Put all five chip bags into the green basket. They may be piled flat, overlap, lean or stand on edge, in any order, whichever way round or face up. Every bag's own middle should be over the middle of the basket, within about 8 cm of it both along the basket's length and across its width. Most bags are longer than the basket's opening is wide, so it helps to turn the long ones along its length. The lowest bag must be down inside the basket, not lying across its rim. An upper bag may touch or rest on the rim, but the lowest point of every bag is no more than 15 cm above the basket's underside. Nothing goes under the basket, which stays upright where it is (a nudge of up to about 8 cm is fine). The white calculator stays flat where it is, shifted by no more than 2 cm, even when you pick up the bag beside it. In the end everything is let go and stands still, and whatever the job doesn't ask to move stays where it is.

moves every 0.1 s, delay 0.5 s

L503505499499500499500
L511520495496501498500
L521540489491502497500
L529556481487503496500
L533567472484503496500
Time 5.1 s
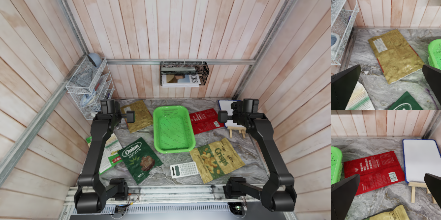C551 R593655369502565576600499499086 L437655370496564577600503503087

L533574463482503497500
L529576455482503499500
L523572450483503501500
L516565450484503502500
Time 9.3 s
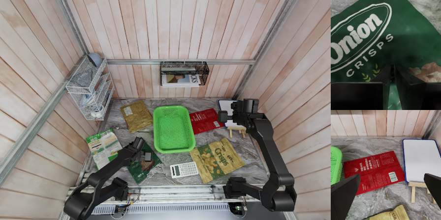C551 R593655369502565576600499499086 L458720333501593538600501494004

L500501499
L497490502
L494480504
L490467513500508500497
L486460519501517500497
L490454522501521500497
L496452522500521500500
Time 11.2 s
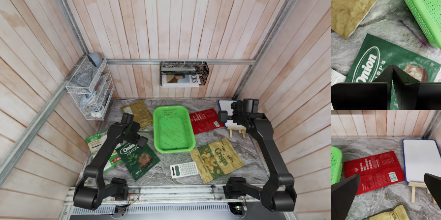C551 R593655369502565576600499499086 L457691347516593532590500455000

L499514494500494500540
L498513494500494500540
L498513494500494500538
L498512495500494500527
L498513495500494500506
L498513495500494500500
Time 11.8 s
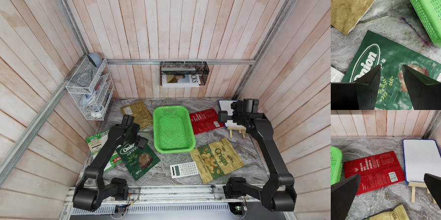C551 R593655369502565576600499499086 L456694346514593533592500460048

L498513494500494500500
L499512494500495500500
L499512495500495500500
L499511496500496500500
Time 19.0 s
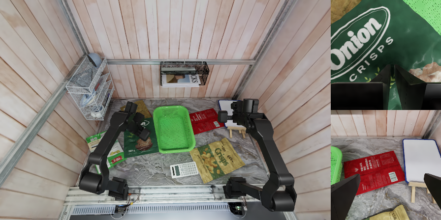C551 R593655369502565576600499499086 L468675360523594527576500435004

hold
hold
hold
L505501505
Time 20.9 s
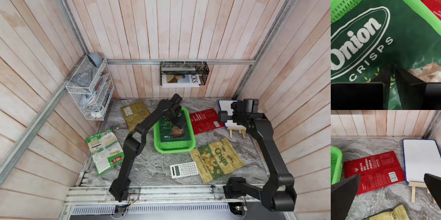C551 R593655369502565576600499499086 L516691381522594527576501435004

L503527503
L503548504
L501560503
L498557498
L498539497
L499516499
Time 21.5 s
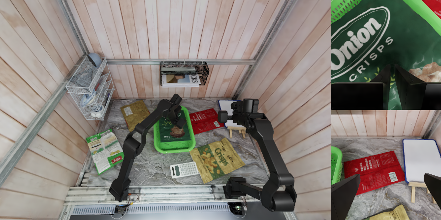C551 R593655369502565576600499499086 L516694381522594527576501435004

L500502500
hold
hold
hold
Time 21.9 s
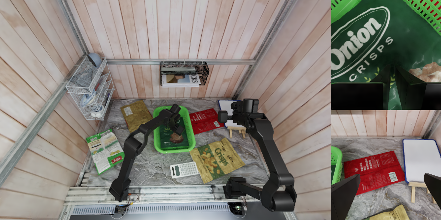C551 R593655369502565576600499499086 L515716381522594527576501435004

hold
L500500500500500499523
L500500500500501500523
L498486500500500500520
L497472499
L495455499500492499540
L493445498500484500540
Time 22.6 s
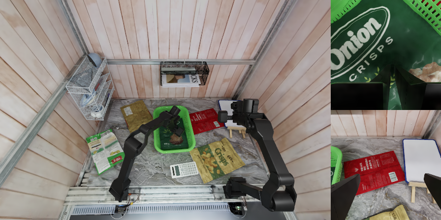C551 R593655369502565576600499499086 L515716381522594527576501435007

L481445495499479500540
L470450492500479500525
L479472495500487500511
L494491498500496500500
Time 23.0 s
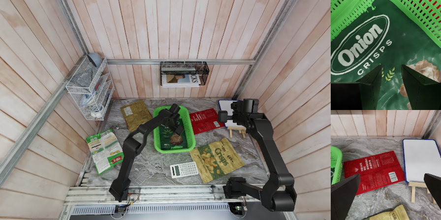C551 R593655369502565576600499499086 L514706381522594527577501437040

hold
hold
hold
hold
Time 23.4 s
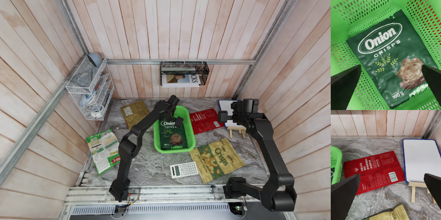C551 R593655369502565576600499499086 L506686379513593533592502460086

L495502502500499500500
L483503507500497500500
L465506513499495500500
L448508517500492500500
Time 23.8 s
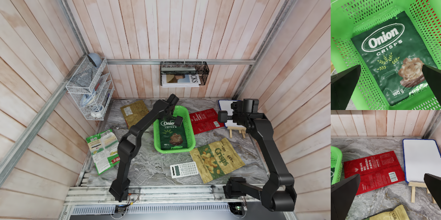C551 R593655369502565576600499499086 L507687379513594532591501459086

L433511517500490500500
L421513513500488500500
L411516507499487500500
L405518498499486500500
L403520487500485500500
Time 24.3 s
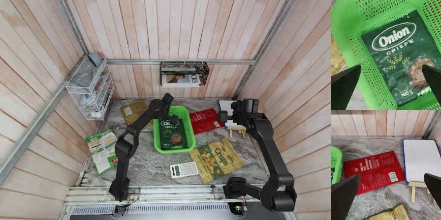C551 R593655369502565576600499499086 L494689383511594532594501465086

L405522476500485500500
L409523467500485500500
L417523458501485500500
L428523452501485500500
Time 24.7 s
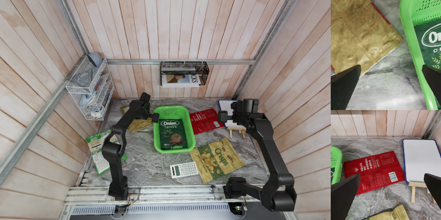C551 R593655369502565576600499499086 L459695387505594533599501483086

L440522450501486500500
L452520452500488500500
L463518456501489500500
L474515462501491500500
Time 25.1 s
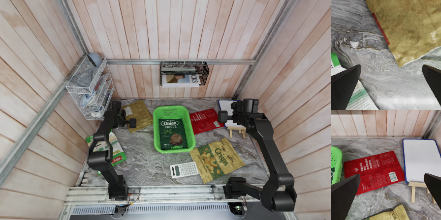C551 R593655369502565576600499499086 L423704374498594534600500505086

L483511471501494500500
L490505483500497501500
L497502494
hold
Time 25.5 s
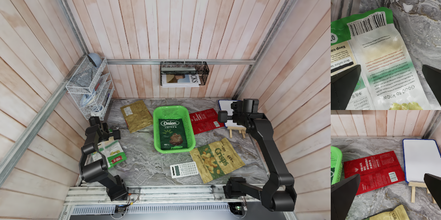C551 R593655369502565576600499499086 L402712355492594533597500523086

hold
hold
hold
L500502500
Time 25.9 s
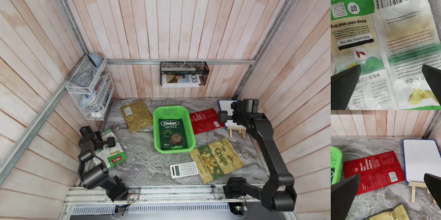C551 R593655369502565576600499499086 L398715347490594533596500528086

L499503500
L500504500
L500504501
L500505500
L500506500
L500505500
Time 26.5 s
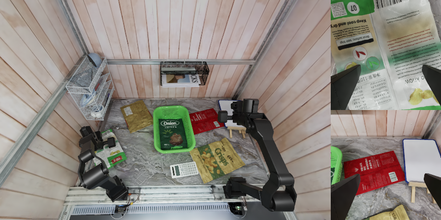C551 R593655369502565576600499499086 L398716347490594533596501528086

L500505500
L500505500
L500505500
L500504500
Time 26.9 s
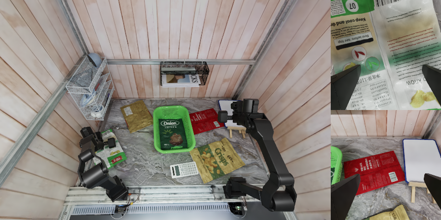C551 R593655369502565576600499499086 L398718347490594533596500528086

L500505500
L500505500
L500505500
L500505500
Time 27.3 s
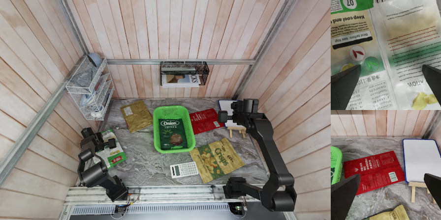C551 R593655369502565576600499499086 L398719347490594533596501528086

L500500500
L500500500
L500501499
hold
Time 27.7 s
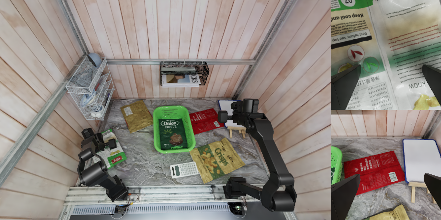C551 R593655369502565576600499499086 L398721347490594534596501528086

hold
L500501500500500500460
L500501500500500500460
L501502499500500500460
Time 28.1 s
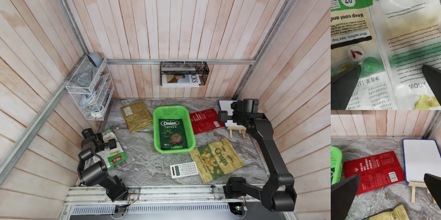C551 R593655369502565576600499499086 L398721347490594534596500528086

L501502499499500500460
L501501499499500500471
L500501499500500500484
L500502499
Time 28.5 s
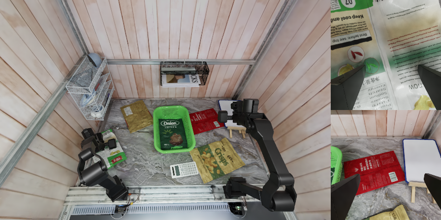C551 R593655369502565576600499499086 L397721347490593535596500528051

hold
L501502499
L501502499
L504491497
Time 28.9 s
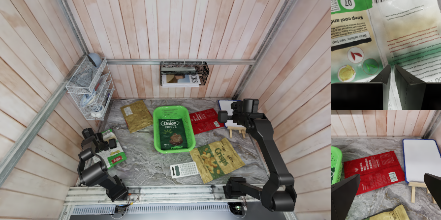C551 R593655369502565576600499499086 L398721347489593535596501528004

L508480497
L516466496
L522459496
L527454497
L530451499
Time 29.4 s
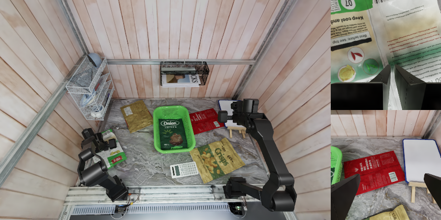C551 R593655369502565576600499499086 L398720347489593535596501528004

L534451503
L537453506
L540458510
L542462512
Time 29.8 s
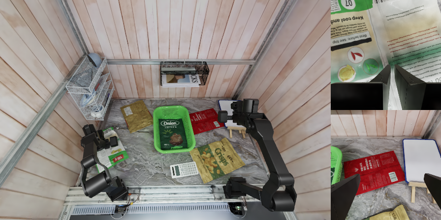C551 R593655369502565576600499499086 L406705345490594534596501527004

L525479508
L507493503
L498500500
hold
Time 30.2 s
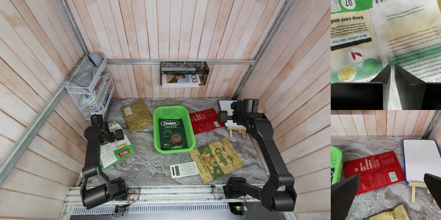C551 R593655369502565576600499499086 L423684348489593534596502527004

hold
hold
hold
L503499505
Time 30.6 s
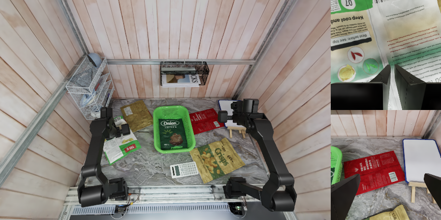C551 R593655369502565576600499499086 L427681349488593534596502528004

L513496516500503500497
L527493531500508500497
L543493544500511500497
L561495551500513500497
L579499551500515500497
L594505546500516500497
L605511536500516500497
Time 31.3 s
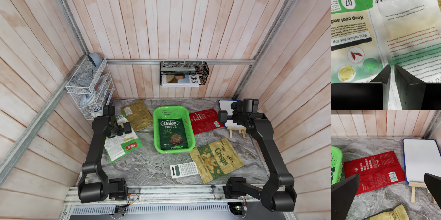C551 R593655369502565576600499499086 L434679358491593534598502521004

L609516523500515499497
L605519509501514499497
L591519498501512500497
L570516493501509500497
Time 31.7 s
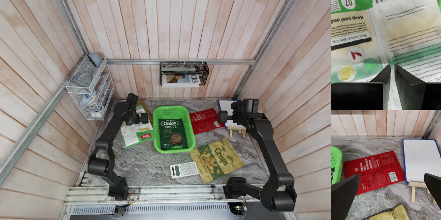C551 R593655369502565576600499499086 L462680376497594535600502502004

L542510494501505500497
L516504497
L503501500
hold
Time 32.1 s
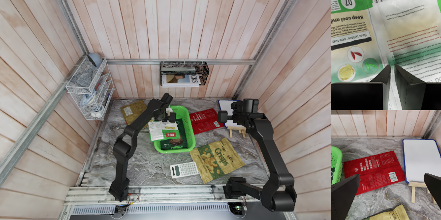C551 R593655369502565576600499499086 L504688380505593535598502482004

hold
hold
hold
L501506500
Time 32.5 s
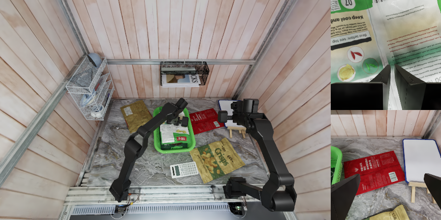C551 R593655369502565576600499499086 L514691378506593536597502478004

L502522502
L503542503
L502552501
L500550498
L499533497500499500497
L499514499
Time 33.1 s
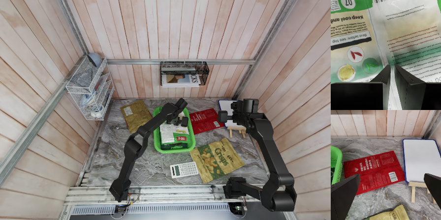C551 R593655369502565576600499499086 L514694379506593536598502478004

L500502500
hold
hold
hold
